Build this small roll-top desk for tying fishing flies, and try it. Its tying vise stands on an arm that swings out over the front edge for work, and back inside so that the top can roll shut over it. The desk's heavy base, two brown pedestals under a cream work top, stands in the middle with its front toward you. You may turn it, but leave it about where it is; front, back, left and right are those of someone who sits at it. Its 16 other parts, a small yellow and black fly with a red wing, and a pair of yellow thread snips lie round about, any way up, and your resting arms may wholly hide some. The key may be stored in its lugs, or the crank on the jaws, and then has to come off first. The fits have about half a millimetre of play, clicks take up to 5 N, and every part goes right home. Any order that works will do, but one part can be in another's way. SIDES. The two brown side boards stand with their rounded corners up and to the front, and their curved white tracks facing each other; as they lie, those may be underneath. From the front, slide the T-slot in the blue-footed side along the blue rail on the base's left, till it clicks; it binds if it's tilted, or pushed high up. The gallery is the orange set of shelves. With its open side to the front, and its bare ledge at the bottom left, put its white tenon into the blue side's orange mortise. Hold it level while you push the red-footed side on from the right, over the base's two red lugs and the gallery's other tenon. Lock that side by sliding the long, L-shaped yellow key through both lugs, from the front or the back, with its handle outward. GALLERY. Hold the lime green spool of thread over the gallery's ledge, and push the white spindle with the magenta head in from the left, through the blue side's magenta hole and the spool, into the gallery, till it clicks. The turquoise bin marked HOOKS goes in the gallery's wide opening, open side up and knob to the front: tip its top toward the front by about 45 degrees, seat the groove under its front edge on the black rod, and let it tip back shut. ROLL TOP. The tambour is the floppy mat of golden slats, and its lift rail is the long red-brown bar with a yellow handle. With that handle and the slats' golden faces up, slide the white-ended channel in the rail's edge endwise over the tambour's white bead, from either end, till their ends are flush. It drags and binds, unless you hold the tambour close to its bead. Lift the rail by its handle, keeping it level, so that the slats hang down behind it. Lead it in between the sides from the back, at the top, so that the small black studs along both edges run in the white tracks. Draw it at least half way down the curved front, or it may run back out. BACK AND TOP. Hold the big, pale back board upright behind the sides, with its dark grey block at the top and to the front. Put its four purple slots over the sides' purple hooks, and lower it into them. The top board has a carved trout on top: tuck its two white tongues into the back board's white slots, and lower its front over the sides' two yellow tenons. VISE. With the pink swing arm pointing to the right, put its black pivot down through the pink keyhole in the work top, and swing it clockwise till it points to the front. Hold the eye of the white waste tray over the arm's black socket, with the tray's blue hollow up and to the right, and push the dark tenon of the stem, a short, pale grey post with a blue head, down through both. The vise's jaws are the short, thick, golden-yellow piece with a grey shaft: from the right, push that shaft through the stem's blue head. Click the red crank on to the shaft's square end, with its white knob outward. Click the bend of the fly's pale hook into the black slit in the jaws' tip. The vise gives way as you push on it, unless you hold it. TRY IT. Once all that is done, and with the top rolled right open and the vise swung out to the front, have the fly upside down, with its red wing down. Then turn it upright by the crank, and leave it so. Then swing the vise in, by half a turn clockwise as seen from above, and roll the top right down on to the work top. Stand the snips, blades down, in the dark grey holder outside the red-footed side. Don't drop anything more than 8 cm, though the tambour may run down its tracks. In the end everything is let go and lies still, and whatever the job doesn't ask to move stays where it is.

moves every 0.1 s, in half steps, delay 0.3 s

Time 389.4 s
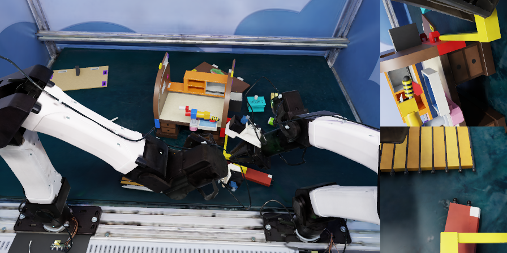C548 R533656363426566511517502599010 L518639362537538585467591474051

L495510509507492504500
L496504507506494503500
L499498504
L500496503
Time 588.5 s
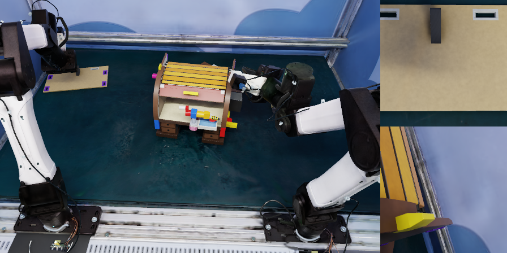C548 R543622417450508586532409527000 L398651450489582556599503515051

L495512520504500501482
L492522541509500502482
L487532559514500502490
L486532569519500503500
L485524573523500505500
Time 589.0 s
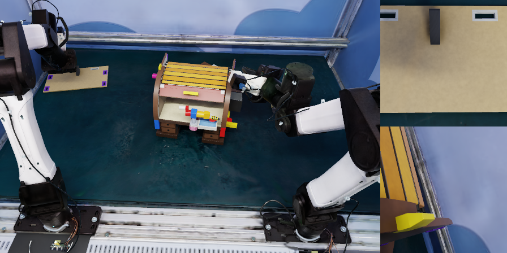C548 R543622417450508586532409527000 L398652451489582556599503515038

L486516579527500506500
L484512580529498504500
L486510579527498506500
L489502560523498505500
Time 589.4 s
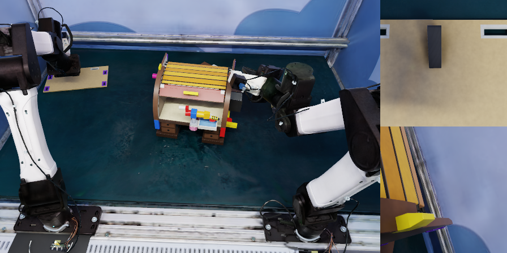C548 R543622417450508586532409527000 L396660459489580559599503515033

L491500551519498503500
L494498546517498502500
L492496541514498502500
L496504534511498502500
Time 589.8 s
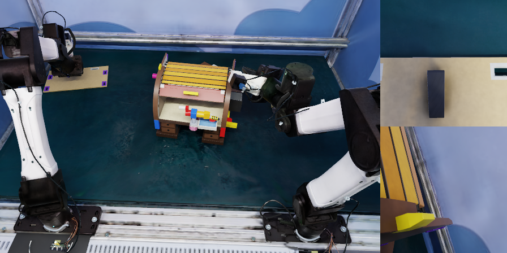C548 R543622417450508586532409527000 L394665468487575566599503515033

L497506527507500501500
L498506526507500501500
L500502521507500501500
L500502518507498501500
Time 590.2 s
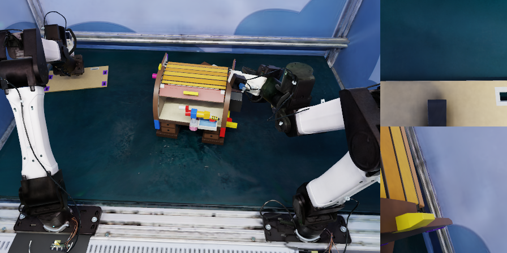C548 R543622417450508586532409527000 L393666473487572568599503515033

L500502518507498501500
L498504523507498501500
L498506523
L500502518
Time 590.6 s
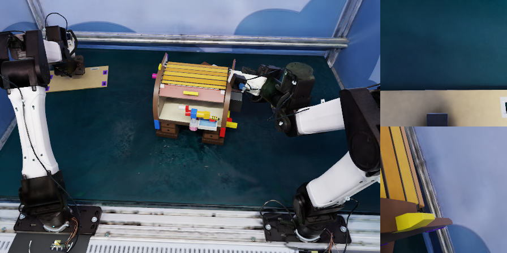C548 R543622417450508586532409527000 L393668475487571569599503515033

L502498513
L502494510
L502492510
L502492510
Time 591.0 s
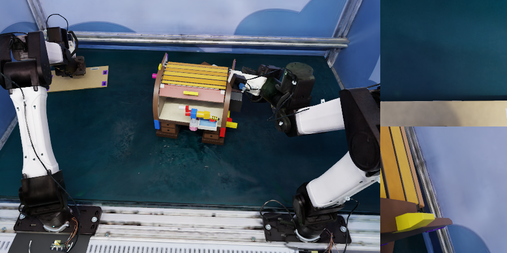C548 R543622417450508586532409527000 L392670477487571569599503515033

L502492510
L500494508
L500496506
hold
hold
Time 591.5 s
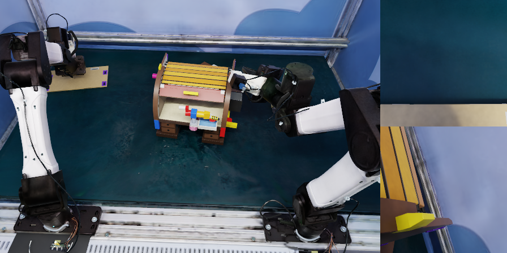C548 R543622417450508586532409527000 L392669477487570570599503516033

hold
hold
hold
hold
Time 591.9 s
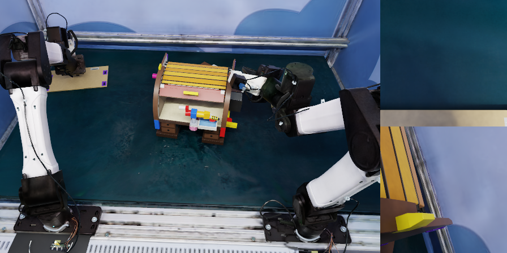C548 R543622417450508586532409527000 L392669478486569571599503516033

hold
L500502500497502500467
L500502500497502500467
L501502499497502500488
L501502496497500500490
L501502496497500500490
L501502496499500499490
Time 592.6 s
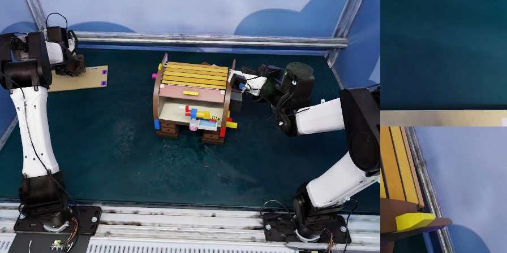C548 R543622417450508586532409527000 L392669478486569571599503517012

L501502496
L501502496
L501502496
L501502496
L501502496
L501502496
L501502496
L501502496
L501502496
L500502497
L500502497
L498502496
L498502496
R504484490488494505524 L500478497
R507466477475490510524 L501456496
R502454491464484513517 L512438514500502503490
R492454506457480518500 L522420536
R482488516449478518500 L541406556512506505490
R481520512443480516500 L556406572520508507490
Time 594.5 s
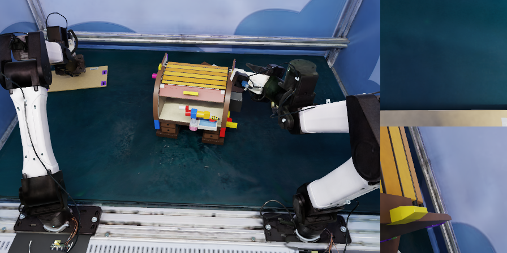C548 R545619416449511585533411531023 L392669478486570570599503516012

R482528508446482515500 L563432568519510509490
R487524502458486513500 L543464547513506506490
R489510501462488512500 L540470542513506506490
R489502503463488515500 L546462542515506508490
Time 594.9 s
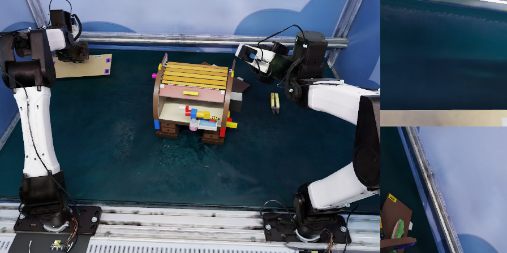C548 R543611420440522577536421550023 L401655485489568573599504511012

R488488508463488515500 L555444550522506509490
R492494503469490513500 L542442546523504510490
R491498498467490513500 L555440544525508509490
R493498496464490516500 L559434542529510510490
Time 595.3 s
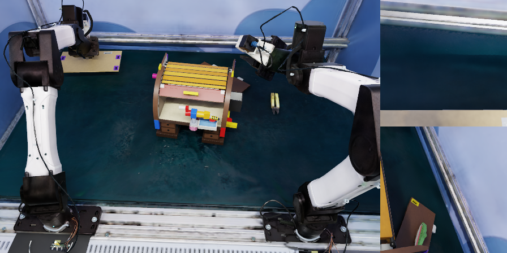C548 R542610422436529572537430561023 L408654488491568573600505507012

R492488500461488516500 L565420545533510511490
R493490496468490514500 L547422543532508510490
R492490490467490516500 L554414538533508508490
R494492486464490516500 L557404535536508508490
